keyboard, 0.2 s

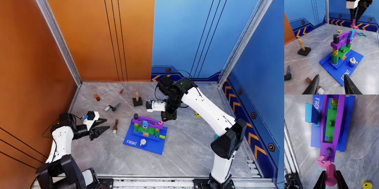R 109 653 407, -20 98 1, 14 2 99, 16. L -193 667 381, 86 25 45, 46 0 -89, 44. Camera 872, -1 75 66, 100 1 0

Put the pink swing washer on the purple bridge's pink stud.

R> d1 f5 s2 k1 x16 L> x1
